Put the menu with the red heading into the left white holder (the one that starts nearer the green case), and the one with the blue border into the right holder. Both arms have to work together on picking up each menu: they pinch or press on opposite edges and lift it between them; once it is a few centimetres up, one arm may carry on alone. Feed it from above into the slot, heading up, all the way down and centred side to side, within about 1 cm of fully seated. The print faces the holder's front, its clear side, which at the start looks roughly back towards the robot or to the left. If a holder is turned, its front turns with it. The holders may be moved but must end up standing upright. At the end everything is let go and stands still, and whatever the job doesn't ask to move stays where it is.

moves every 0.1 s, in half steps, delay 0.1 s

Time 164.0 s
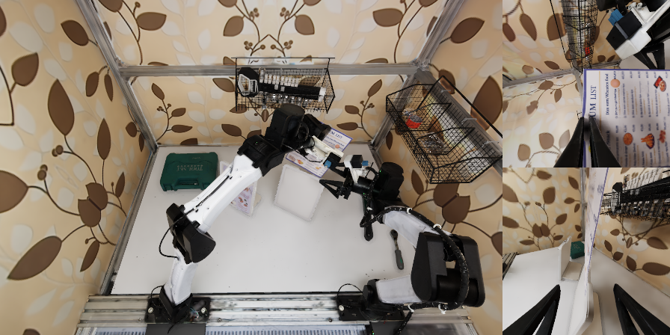C551 R558660371413507549549502587056 L553615378581523554473596498008

R499504504499504502463 L504502499
R499504502497502501484 L504502501
R499502502499502502492 L504504501
L504510501
L505516504
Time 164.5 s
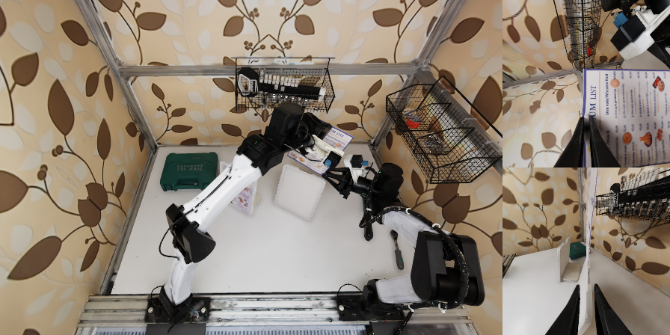C551 R558660372414506551551503586019 L553613377581521554475597500008

L505518504
L505516504
L505516504
L503516503
L503512503
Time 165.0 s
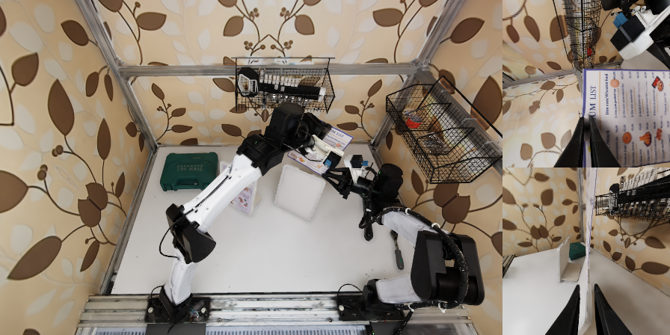C551 R558660372414506551551503586019 L553614378581522554474597499008

L504510501
L504510501
L502506501
L499504502
hold
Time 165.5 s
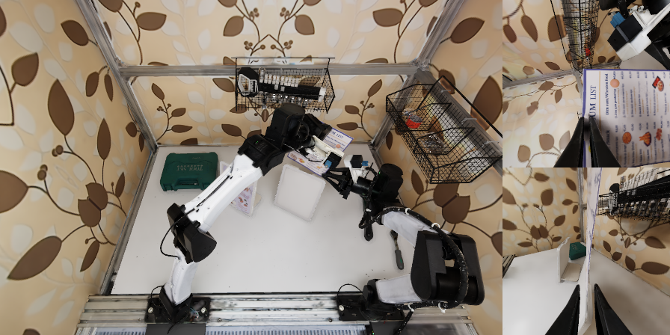C551 R558660372414506551551503586019 L553615378581523554474596498008

hold
R499500497
L500504500
L503506499
L503508499
L500510500
L500508500
L498504499
L495492496506498494492
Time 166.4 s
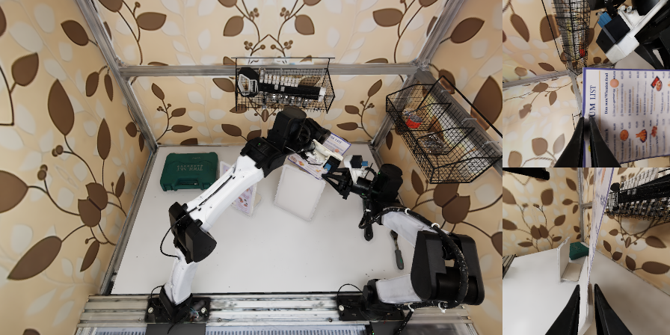C551 R558660372414506551551503586019 L554621379580527553470595496008

L489484494507498492492
L482474491506498489492
R499498497501500498531 L477460487507498488492
R499498497501500498531 L473454486505496485492
R501498498501500498517 L474458489504498482492
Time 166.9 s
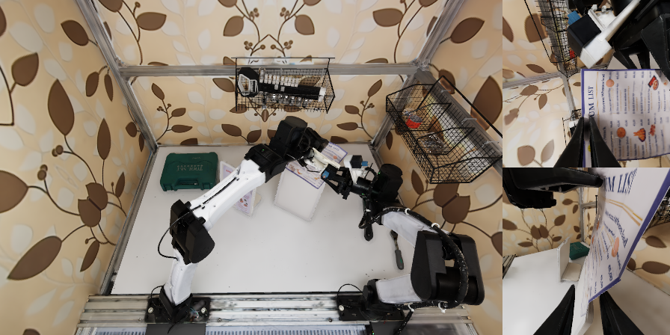C551 R558661372414506550551504586049 L555630379579531552468594492008

R503496497 L475468497501498481492
R516490491 L476480515497498478492
R527486484 L476484525496498475492
R525488484 L478472520499498478492
R525492484 L484464515500500477492
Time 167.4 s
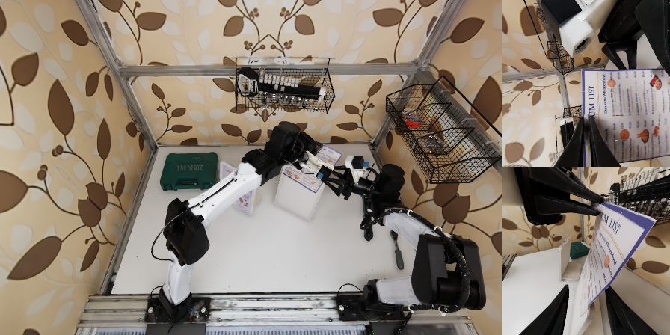C551 R559659370414506551551503586050 L552636382579531552472595487008

R518498485 L490462511502502477492
R517500487 L490474511499502480492
R516498487 L489482513498500482492
R512498490 L490478509499500485492
R507500492 L494484506500502487492
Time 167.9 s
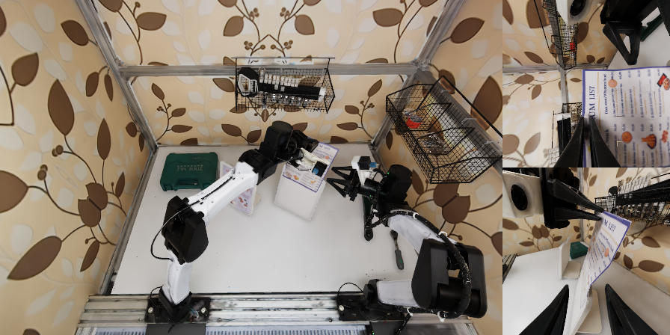C551 R563658368414506551551503586050 L550637386581526552480597484008

R505500493 L495486507500502489492
R504500495 L495492509500502489492
R506500496 L493496512497500490492
R505500498 L494500511497500490492
R503500497 L497498509498500493492
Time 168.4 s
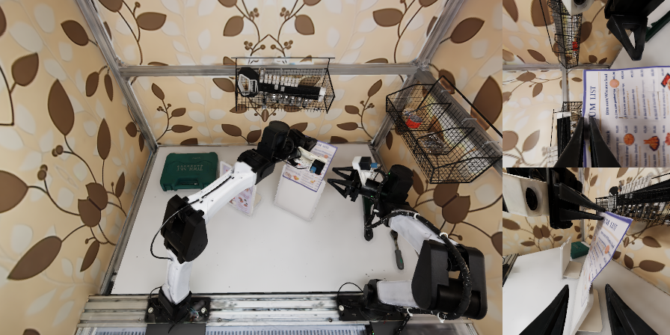C551 R563658368414506550551503586050 L549636387582523552483597484008

L498500506498500493492
L501498504
hold
hold
hold
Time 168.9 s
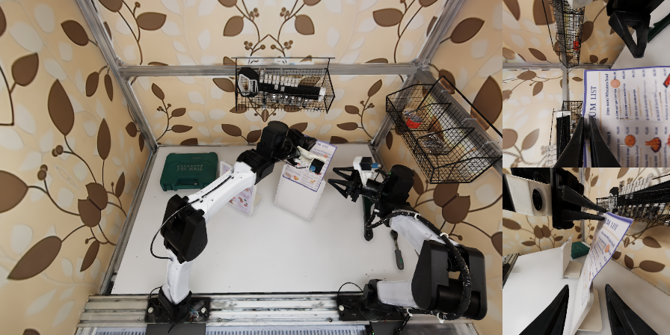C551 R563658368414506550550503587050 L549636388583522552485597484008

hold
hold
hold
hold
hold
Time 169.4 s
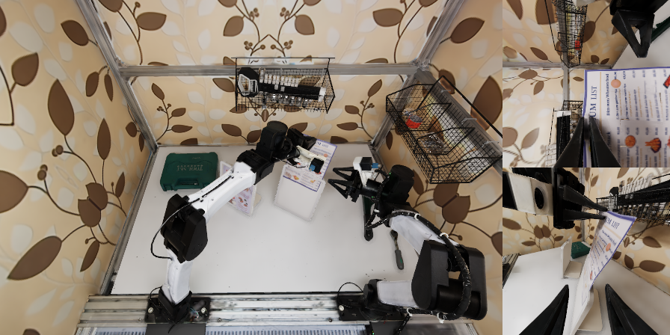C551 R563658368414506550550503587050 L549636388583521552486598483008

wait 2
L499506497
L497510497497500501492
L494520494495500502492
L491518490496500501492
L490520488496500501492
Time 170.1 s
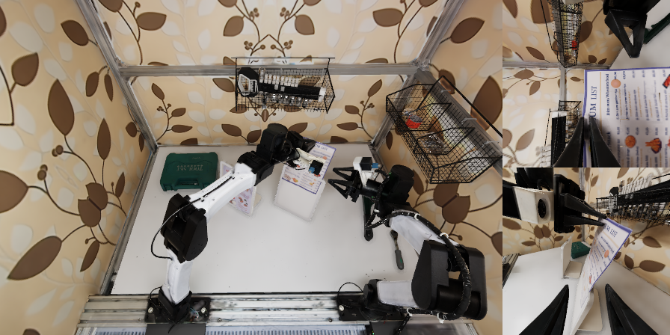C551 R563658368414506550550503587050 L549640388583523551485597481008

L488514485
L488500485502500494492
L488486485505500493492
L488468485507500492492
L488454485508500490492
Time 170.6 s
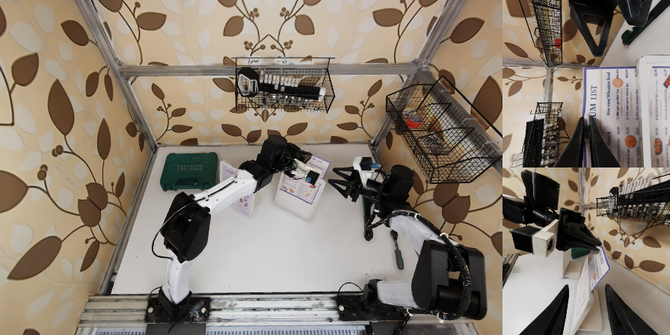C551 R563658368414506550550503587050 L548654387581530550481595474008

L488452485510500489492
L489454483510500491492
L489454483510500491492
L490454486510500491492
L488454485508500490492
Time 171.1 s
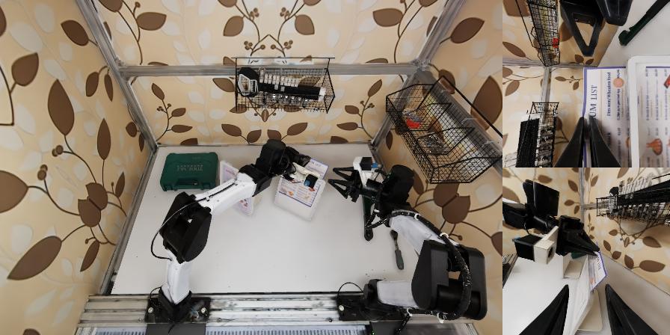C551 R563658368414506550550503587050 L547657386582530550481595474008

L490450486510500491492
L492446486510500491492
L491440488510500491492
L491438488510500491492
L491440488509500493492
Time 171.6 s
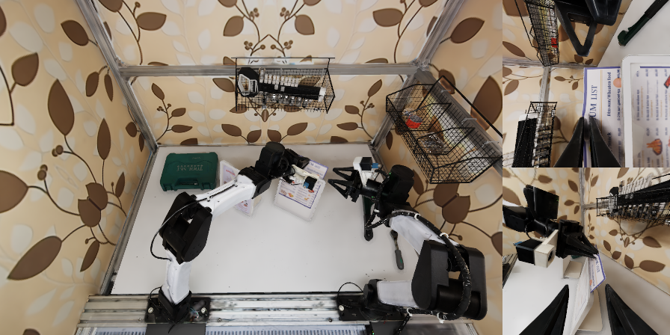C551 R563658368414506550550503587050 L547658386582529550482595474008

L491442488509502493492
L493450489506502494492
L496468492506500496492
L501490498
L501506503
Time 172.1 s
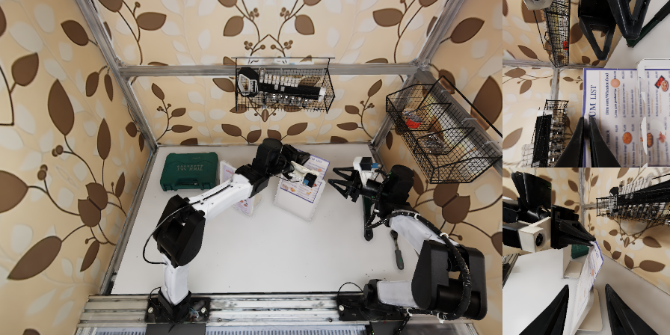C551 R563658368414506550550503587050 L546650384583523551486597478008

L503510503
L503510503
L501510503
L501510503
L501510503
L501508503
L501508503
L501508503
L501508503
L501508503
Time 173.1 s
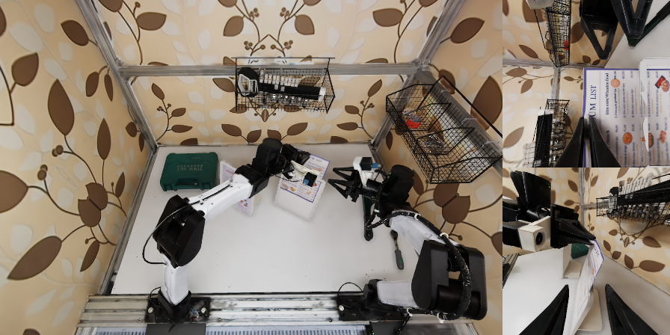C551 R563658368414506550550503586050 L546650384583523551486597478008

L501508503
L501508503
L502508501
L502506501
L502506501
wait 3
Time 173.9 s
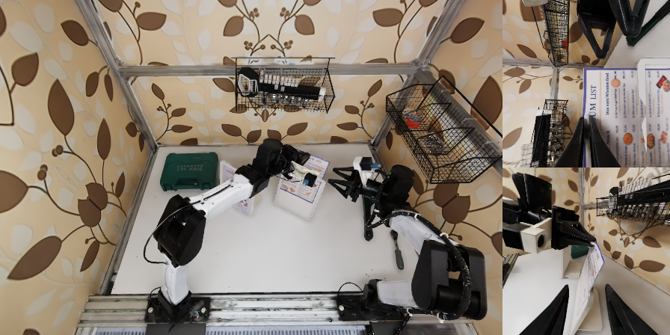C551 R563658368414506550550503586050 L546651385583524551486596478008

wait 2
L499504497
L499510496
L496522492
L495532490
L495532490500500500492
L495524490500500500492
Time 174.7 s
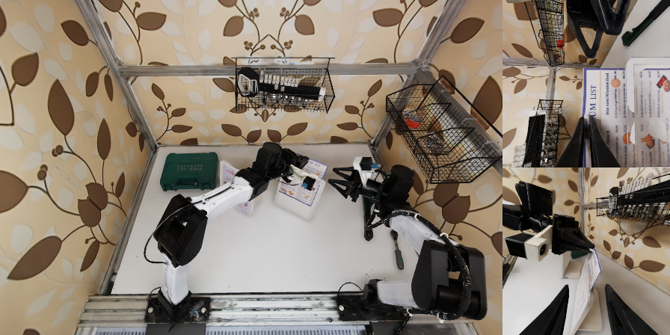C551 R563658368414506550550503586050 L545657384582527551484596476008

L495516490
L497512490
L497510490
L499504491
L499502491
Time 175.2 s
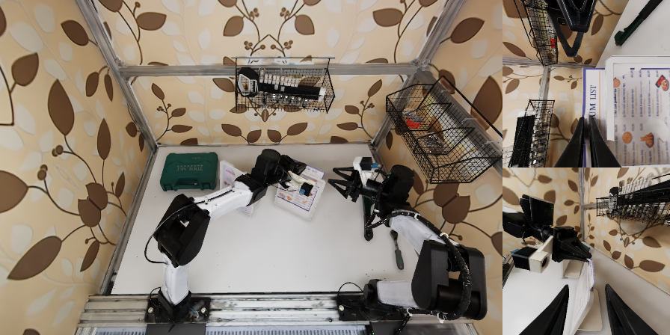C551 R563658368414506550550503586050 L544663383582527551483595475008

L499504491
L499498491
L501498492
L501498492
L501498492
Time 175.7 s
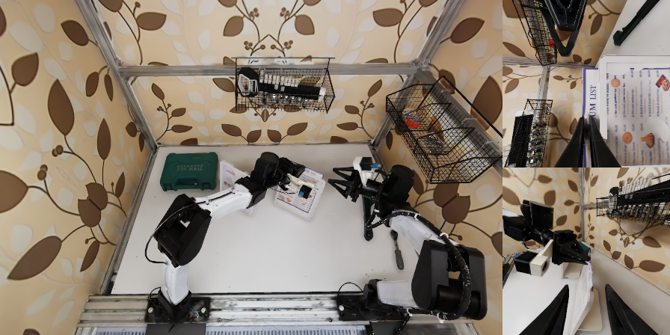C551 R563658368414506550550503586050 L544665382582527551484596475008

L500496494
L502494494
L502492494
L502492494
L502494494
L500494494
